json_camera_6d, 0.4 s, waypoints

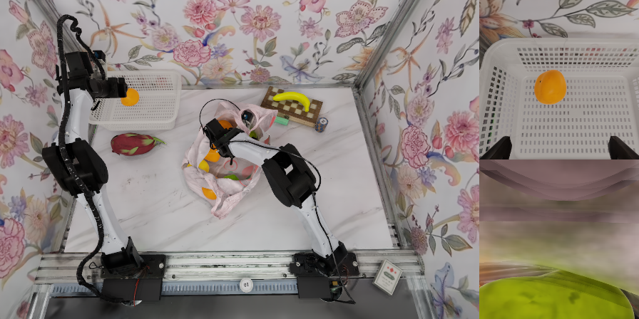R 27 -83 1037, 39 -26 88, 87 42 -26, 65. L -452 -259 966, 0 -28 96, 100 -2 0, 84. Camera 931, -1 -46 -89
{"right": {"position": [0.027, -0.083, 1.037], "rotation": [0.302, -0.869, -0.392, 0.870, 0.419, -0.259], "gripper": 0.065}, "left": {"position": [-0.452, -0.259, 0.966], "rotation": [-0.024, -0.961, -0.276, 1.000, -0.024, -0.003], "gripper": 0.084}}

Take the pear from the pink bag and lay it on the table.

{"right": {"position": [-0.020, -0.066, 1.000], "rotation": [0.330, -0.903, -0.275, 0.886, 0.397, -0.240], "gripper": 0.061}, "left": {"position": [-0.452, -0.259, 0.966], "rotation": [-0.024, -0.961, -0.275, 1.000, -0.024, -0.003], "gripper": 0.085}}
